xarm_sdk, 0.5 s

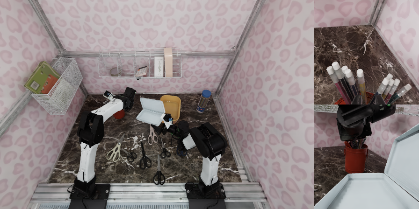R 364 -51 158, 56 83 1, 83 -55 9, 86. L 525 265 158, 50 76 -42, 86 -42 28, 12. Camera -113 -59 885, 64 1 -77, 0 -100 -1
right.set_servo_cartesian([364.1, -50.8, 158.2, 81.7, -84.5, 154.6])
right.set_gripper_position(819)
left.set_servo_cartesian([525.1, 265.2, 157.8, 145.9, -59.9, 94.6])
left.set_gripper_position(117)

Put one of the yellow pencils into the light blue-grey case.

right.set_servo_cartesian([364.0, -50.8, 158.3, 81.5, -84.5, 154.7])
right.set_gripper_position(686)
left.set_servo_cartesian([525.6, 277.8, 158.7, 145.1, -59.5, 95.3])
